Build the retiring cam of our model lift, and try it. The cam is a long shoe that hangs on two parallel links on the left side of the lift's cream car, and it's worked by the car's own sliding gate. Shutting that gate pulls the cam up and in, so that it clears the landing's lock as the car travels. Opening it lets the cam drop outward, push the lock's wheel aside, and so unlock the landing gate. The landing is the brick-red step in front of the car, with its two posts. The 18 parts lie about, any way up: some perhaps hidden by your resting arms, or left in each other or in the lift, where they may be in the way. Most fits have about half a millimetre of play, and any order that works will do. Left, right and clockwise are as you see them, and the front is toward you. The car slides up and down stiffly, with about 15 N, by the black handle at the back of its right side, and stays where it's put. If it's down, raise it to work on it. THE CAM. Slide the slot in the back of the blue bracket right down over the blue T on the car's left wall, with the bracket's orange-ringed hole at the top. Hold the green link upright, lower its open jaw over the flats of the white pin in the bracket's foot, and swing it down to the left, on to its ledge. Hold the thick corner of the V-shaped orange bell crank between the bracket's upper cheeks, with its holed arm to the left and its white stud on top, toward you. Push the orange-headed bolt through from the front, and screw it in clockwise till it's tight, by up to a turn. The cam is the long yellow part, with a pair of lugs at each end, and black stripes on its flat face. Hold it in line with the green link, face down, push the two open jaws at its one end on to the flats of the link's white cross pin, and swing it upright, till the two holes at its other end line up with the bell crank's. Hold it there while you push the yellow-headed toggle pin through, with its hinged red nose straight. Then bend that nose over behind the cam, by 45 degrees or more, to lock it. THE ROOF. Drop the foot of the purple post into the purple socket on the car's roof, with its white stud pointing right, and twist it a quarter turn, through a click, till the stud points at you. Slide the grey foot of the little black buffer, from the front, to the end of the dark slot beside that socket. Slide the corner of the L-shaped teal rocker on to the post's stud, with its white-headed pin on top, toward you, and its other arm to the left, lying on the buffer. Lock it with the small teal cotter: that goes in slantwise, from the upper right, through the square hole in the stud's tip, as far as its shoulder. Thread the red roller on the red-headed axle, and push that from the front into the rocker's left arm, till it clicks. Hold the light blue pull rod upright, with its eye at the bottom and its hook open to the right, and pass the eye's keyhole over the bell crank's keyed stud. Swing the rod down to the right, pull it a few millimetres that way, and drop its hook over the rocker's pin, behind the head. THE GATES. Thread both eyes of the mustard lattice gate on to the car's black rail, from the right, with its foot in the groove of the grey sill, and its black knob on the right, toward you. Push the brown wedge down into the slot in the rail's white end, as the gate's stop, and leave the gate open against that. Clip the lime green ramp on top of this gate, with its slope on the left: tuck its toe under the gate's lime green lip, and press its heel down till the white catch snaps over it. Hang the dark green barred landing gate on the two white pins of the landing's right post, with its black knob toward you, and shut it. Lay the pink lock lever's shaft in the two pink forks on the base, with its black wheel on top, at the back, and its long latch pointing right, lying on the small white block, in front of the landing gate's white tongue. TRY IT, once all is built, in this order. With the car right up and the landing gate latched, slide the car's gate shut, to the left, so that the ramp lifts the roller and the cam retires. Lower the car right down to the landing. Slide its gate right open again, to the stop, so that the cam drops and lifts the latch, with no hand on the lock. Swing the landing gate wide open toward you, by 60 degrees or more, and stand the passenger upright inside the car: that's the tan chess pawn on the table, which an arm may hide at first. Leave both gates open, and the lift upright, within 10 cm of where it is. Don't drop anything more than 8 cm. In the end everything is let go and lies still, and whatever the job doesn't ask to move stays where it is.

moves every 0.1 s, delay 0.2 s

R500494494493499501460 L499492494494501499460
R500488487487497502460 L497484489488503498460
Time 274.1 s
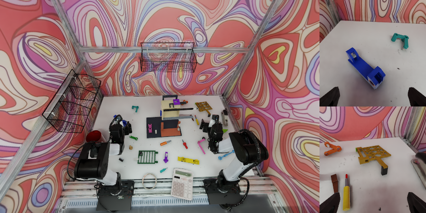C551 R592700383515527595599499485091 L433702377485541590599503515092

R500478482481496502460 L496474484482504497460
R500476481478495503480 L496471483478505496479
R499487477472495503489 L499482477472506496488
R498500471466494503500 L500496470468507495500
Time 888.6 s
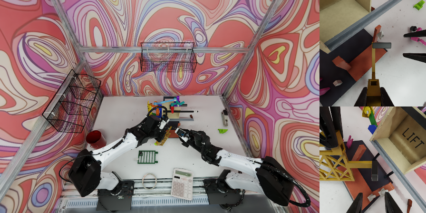C551 R531685353443533575557450565029 L509684350555571544570489429016

R499497500
hold
hold
hold
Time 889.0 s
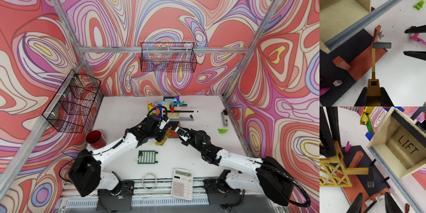C551 R530683353442531575558450565029 L509684350555571544570489429016

R498505502500500499500
R495509505500501498500
R492511509
R491509510
R492504510
R495500506
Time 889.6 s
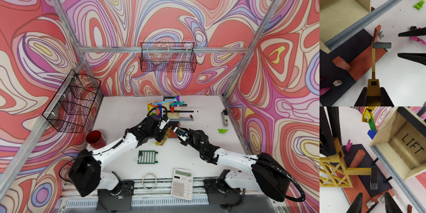C551 R528686355442533575556450566029 L509684350555571544570489429016

R496500506
R496502506
R495505507
R495506507
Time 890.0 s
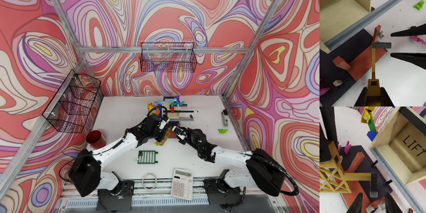C551 R527686357442531575557449565029 L509684350555571544570489429016

R496505506
R498503504
R499502503
R501502501
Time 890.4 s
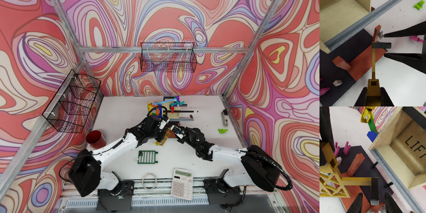C551 R525687359442531575557449565029 L509684350555571544570489429016

R501503501
R501504501
R501504501
R501504501
R501503501
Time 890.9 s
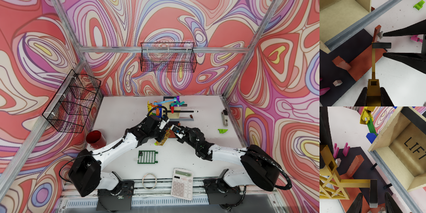C551 R525687359442531575557449565029 L509684350555571544570489429016

hold
hold
hold
R500501500500500500471
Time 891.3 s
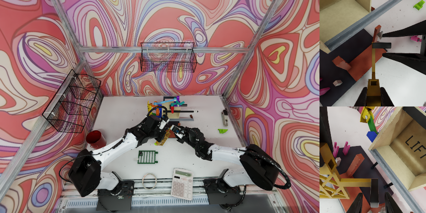C551 R525687359442532575557449565029 L509684350555571544570489429016

R500500500500500500471
R500501499500500500489
R500501499500500500491
R500500499500500500491
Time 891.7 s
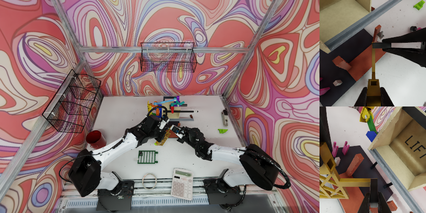C551 R525687360443531576557449564010 L509684350555571544570489429016

R500501499500500500491
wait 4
L500500500500500500514
L500500500500500500512
L500500500500500500510
hold
hold
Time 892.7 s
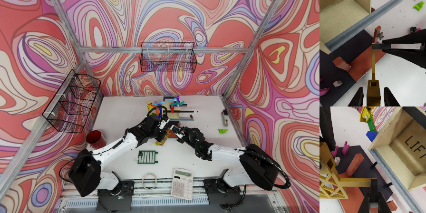C551 R525687360443532576557448564010 L509684350555571544570489429027

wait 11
L495496496
L491490493
L486482489
L484476486
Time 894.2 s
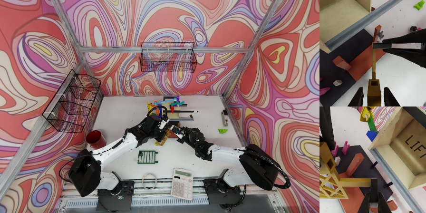C551 R525688359443531576557448564010 L508684350554572544570489430027

L485476486
L486480485
L491490489
L495498492499502502500
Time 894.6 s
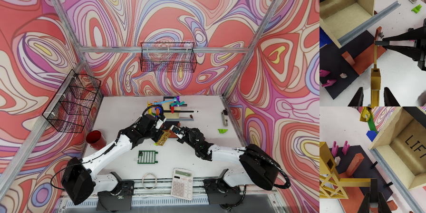C551 R525688359443531576557448564010 L503676347555570546571489431027

L498501495499502502500
L499501496
L500500497
L501499498
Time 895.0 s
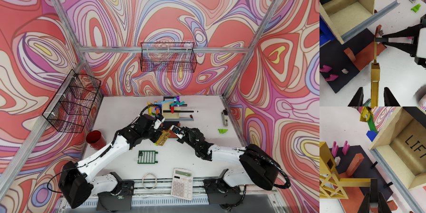C551 R525688359443531576557448564010 L502675345554571545571489431027

L501498499
L501498499
L501498499
L501498499
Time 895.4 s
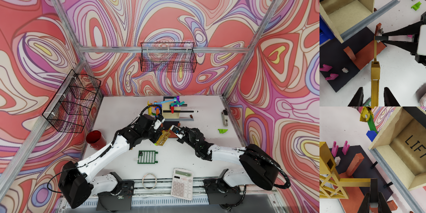C551 R525688359443531576557448564010 L502675345554572544571490430027

hold
L490499501499497500500
L478499504497494501500
L465501506495490502500
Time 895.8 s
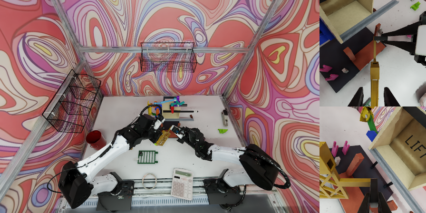C551 R525688359443531576557448564010 L502675345554571544570490430027

L457502507494487503500
L461504505494489504500
R502494496 L460505503493489504500
R503489491 L459505504492488504500
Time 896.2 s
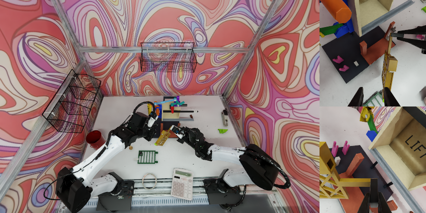C551 R525688359443531576557448564010 L489674348547574548579489440027

R504485487500500501491 L458506503492488504500
R512480485500499505491 L457505503492488504500
R521481485500500508491 L457505502492488504500
R527482486499500509491 L456505503491488504500
